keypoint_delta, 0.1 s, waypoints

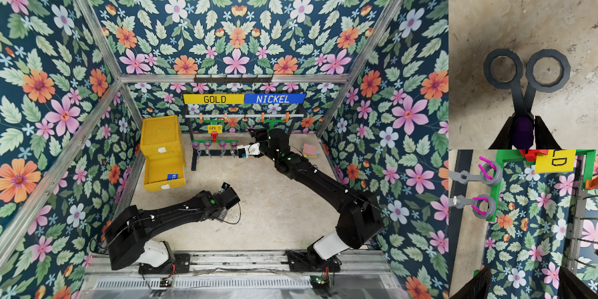R 125 603 565, -45 33 83, -16 -94 29, 71. L -35 799 313, 0 92 39, 89 17 -41, 20. Camera 886, 0 77 63, 100 0 0

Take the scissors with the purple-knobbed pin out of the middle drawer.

R501501501497503498497494500 L531503507508486525524493514
